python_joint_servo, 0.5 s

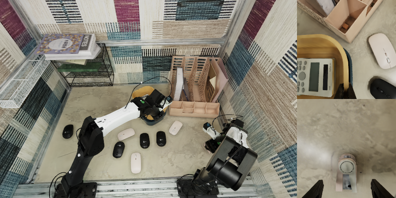R joints -41 81 44 -48 -15 -69, 203 -426 53, 22 13 -97, 47 -88 -2, 67. L joints -52 129 119 -44 -4 12, 375 -138 143, 41 -40 -82, -84 -51 -17, 5. Camera -115 -65 875, 63 -1 -78, -3 -100 -1
right.servo_j([-0.709, 1.422, 0.773, -0.833, -0.258, -1.196])
right.gripper.move(0.067)
left.servo_j([-0.901, 2.257, 2.070, -0.770, -0.075, 0.210])
left.gripper.move(0.005)

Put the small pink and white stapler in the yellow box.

right.servo_j([-0.705, 1.488, 0.697, -0.688, -0.252, -1.201])
right.gripper.move(0.066)
left.servo_j([-0.903, 2.266, 1.945, -0.634, -0.096, 0.212])
left.gripper.move(0.000)
